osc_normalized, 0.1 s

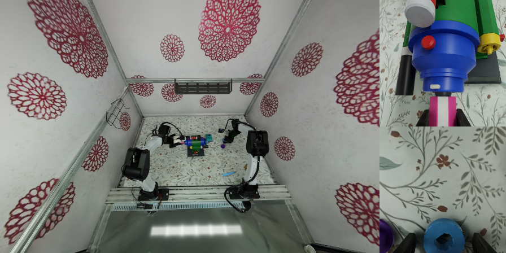R 429 -274 15, 13 31 -94, 92 -39 0, 57. L 346 130 111, 25 -69 -68, -95 -5 -31, 26. Camera -137 65 878, 65 -1 -76, -2 -100 0

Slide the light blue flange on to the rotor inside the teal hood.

[-0.013, -0.020, 0.038, -0.021, 0.008, 0.001, -0.25, 0.000, 0.000, 0.000, 0.000, 0.000, 0.000, 1.00]
